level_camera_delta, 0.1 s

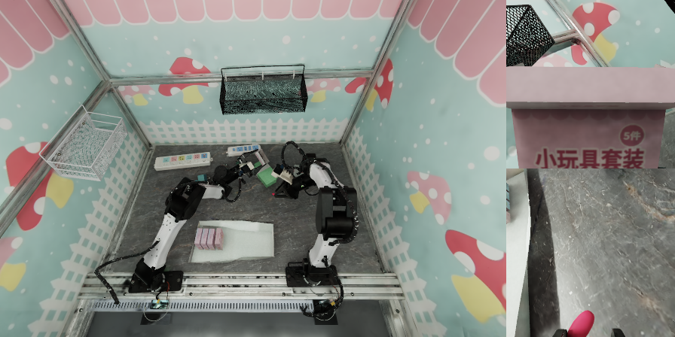R 88 796 463, -76 65 -1, 27 33 90, 25. L 12 741 618, 86 -36 38, 52 62 -59, 65. Camera 922, -2 80 60, 100 2 0

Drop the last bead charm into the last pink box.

R496446507485523507497 L500500500500500500496
